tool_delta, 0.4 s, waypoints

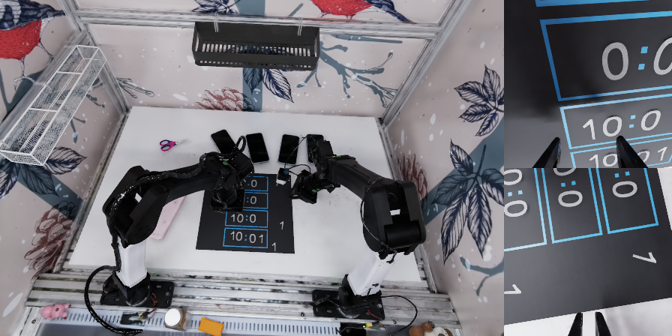R 159 819 433, -48 87 8, 20 3 98, 12. L -50 834 380, 10 99 -4, 99 -10 -8, 47. Camera 872, 2 83 55, 100 -2 0

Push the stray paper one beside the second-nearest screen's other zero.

R500454501492492541488 L575446472505524540517
